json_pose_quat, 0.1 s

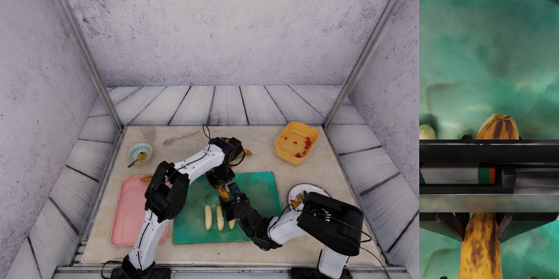R 279 0 78, 84 40 -37, 43 -90 -1, 52. L 328 29 77, -1 1 -100, 43 -90 -1, 24. Camera -133 63 888, 66 1 -75, 0 -100 -1
{"right": {"position": [0.279, 0.000, 0.078], "rotation": [0.128, -0.807, -0.180, -0.548], "gripper": 0.052}, "left": {"position": [0.328, 0.029, 0.077], "rotation": [0.006, -0.976, -0.218, 0.002], "gripper": 0.024}}

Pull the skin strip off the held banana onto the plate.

{"right": {"position": [0.284, 0.006, 0.088], "rotation": [0.140, -0.798, -0.176, -0.559]}, "left": {"rotation": [0.003, -0.976, -0.216, 0.002], "gripper": 0.023}}
